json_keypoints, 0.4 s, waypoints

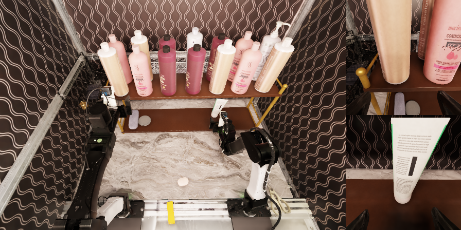R 489 -231 98, 98 3 -18, 3 -100 0, 89. L 379 301 405, 100 -1 -10, -1 -100 0, 91. Camera -122 51 907, 63 1 -78, -1 -100 -2
{"right": {"points": [371.4, -235.3, 119.1, 487.6, -177.0, 97.8, 491.2, -285.8, 97.9]}, "left": {"points": [259.4, 301.4, 417.3, 378.5, 245.0, 405.5, 379.1, 356.5, 405.3]}}

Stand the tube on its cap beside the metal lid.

{"right": {"points": [442.5, -237.9, 107.5, 559.1, -181.1, 85.8, 561.9, -288.7, 86.0]}, "left": {"points": [260.5, 299.7, 416.4, 379.9, 243.6, 404.1, 379.9, 355.8, 403.9]}}
